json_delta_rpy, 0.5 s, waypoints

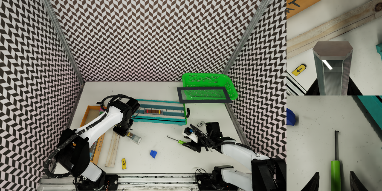R 207 -176 50, 30 67 -68, 91 -41 0, 44. L 233 186 128, 8 11 -99, 87 -49 1, 37. Camera -129 80 883, 63 -1 -77, -1 -100 1

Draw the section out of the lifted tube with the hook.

{"right": {"position": {"x": 2.8, "y": 0.8, "z": -14.3}, "rotation": {"roll": 0.2, "pitch": -0.2, "yaw": -0.1}, "grip": 0.46}, "left": {"rotation": {"roll": 0.1, "pitch": 0.0, "yaw": 0.0}, "grip": 0.27}}
